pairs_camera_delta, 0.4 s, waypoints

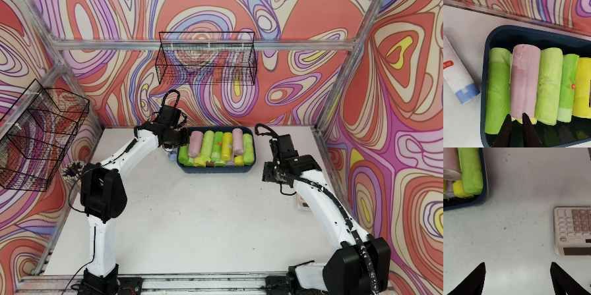R 200 98 816, 8 18 98, 99 11 -11, 70. L -160 -28 972, 22 10 97, 96 -20 -19, 11. Camera 885, 0 -63 -77

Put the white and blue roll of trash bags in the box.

R: position x=+0 y=+0 z=+0 rotation rx=+0.1 ry=+0.0 rz=+0.0 grip=+1 | L: position x=-102 y=+10 z=+42 rotation rx=-6.3 ry=-16.9 rz=-24.0 grip=+52
